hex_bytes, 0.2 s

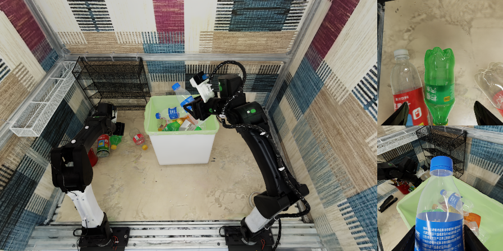R 10 489 479, -72 44 54, 65 14 75, 55. L -404 805 592, -16 86 48, 99 17 3, 77. Camera 914, 0 79 61, 100 0 0

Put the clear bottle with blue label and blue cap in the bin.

7B08DB90080575172BAD98008008008008008002F3
